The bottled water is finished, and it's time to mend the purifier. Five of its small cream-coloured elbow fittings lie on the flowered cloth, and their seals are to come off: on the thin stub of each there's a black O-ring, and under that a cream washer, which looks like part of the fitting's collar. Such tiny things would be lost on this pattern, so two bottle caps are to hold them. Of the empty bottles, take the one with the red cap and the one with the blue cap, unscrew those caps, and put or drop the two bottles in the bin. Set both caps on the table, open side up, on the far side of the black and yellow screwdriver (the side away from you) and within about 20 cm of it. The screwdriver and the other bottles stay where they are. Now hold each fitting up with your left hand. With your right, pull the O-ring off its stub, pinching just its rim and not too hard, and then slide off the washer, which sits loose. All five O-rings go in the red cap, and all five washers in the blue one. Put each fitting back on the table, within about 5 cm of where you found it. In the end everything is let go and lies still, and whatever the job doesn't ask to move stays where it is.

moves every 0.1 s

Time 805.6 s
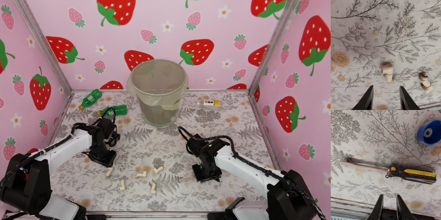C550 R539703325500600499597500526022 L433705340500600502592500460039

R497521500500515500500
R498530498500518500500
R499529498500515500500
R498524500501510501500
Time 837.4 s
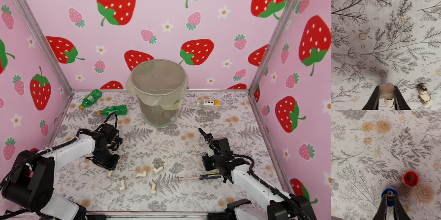C550 R548707352483583554596501529012 L436712339506600502593495463022

R502505496 L490516503500503506490
R501503497 L492509502499501505490
R501502498 L491509497497501505490
R501502498 L490509494495500505490
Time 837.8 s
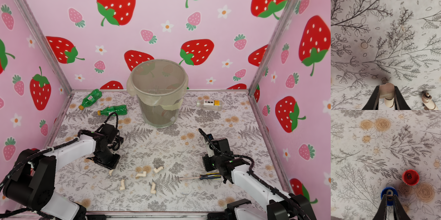C550 R548708351484583553596501528012 L436714342506600506592497460022

R501502498 L490509493495500505490
R501501498 L490509492495500506490
L491507492495500505490
L493505493496500503490
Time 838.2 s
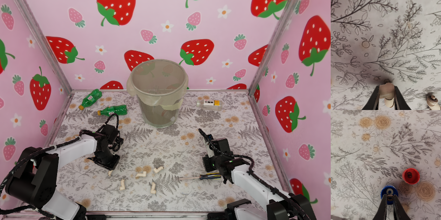C550 R548708351484584552596501528012 L435716341503600504592499460022

L495502496498500502490
L497501496
L499500497
hold
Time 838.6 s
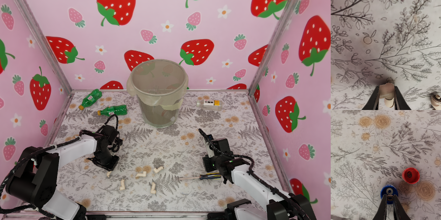C550 R549708350484584552596501528012 L434716340501600502592500460022

hold
hold
hold
R499499501501500500511 L501499501500500499518
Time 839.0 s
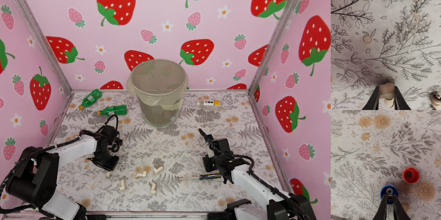C550 R549708350484584552596501528014 L433716340501600502592500460024

R499499501501500500511 L501499501500500500518
R499499500501500500506 L501499501500500500513
hold
hold
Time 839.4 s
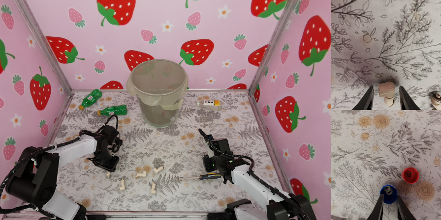C550 R549708350485584552596500527022 L433716340501600502592500460039

hold
R499487501 L501484502
R499474501 L502469502
R492455501502497502500 L523462501504505498500
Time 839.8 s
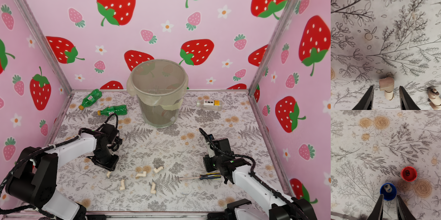C550 R549705350485583553596500527022 L434713340501600501591500459039

R485440501504494502500 L543462498507511497500
R478436497505491503500 L563475492508517496500
R477440492503490502500 L571487492509518495500
R477444490502490502500 L573493495510517493500
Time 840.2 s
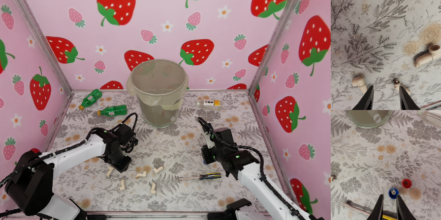C550 R543686352478578559594500535022 L450706336504600506582500442039

R477444491502491502500 L576496500510516492500
R479446492503491502500 L575497505510514491500
R480448493503492502500 L573496507510514490500
R485461493502494501500 L558495507509510490500
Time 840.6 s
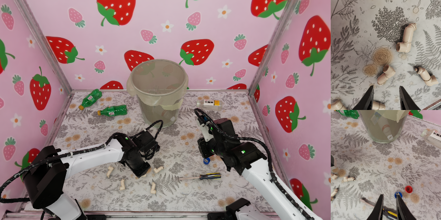C550 R535665351469573561589500545022 L473706333513599510566499425039

R488471495501495501500 L546494508508507491500
R494487497 L530494508506503493500
R498494499 L520494509505501494500
R498496500 L513494508504500495500
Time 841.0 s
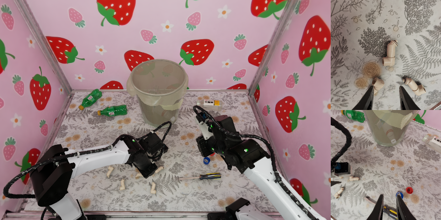C550 R533661350467573560588500547022 L480706333517598513563499422039

R497495501 L511495507504500496500
R497494501 L510495507503500496500
R497494502 L510495506503500496500
R497494502 L509495506503500497500
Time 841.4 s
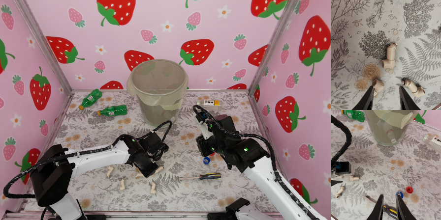C550 R533661350467573560588500547022 L481706334519597514563499422039

R498496501 L507496504502500498500
R499498500 L504498502
hold
hold
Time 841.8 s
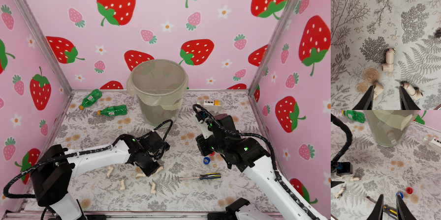C550 R533660350467573560588500548022 L483705335521597516562499422039

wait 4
L503508501
L507516502
L510526504
L510531505
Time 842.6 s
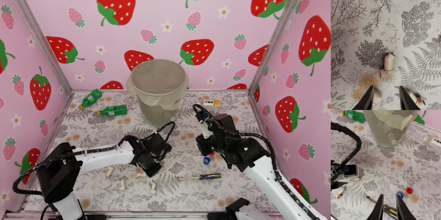C550 R533660350467573560588500548022 L485710335519597515562499422039

L507528505
L503524503
L501515500
L499509499
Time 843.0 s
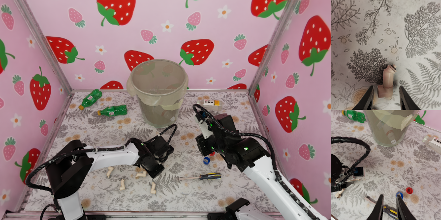C550 R533660350467573560588500548022 L488716337520597516563499422039

L497506498
L495506497
L494506496
L494506496
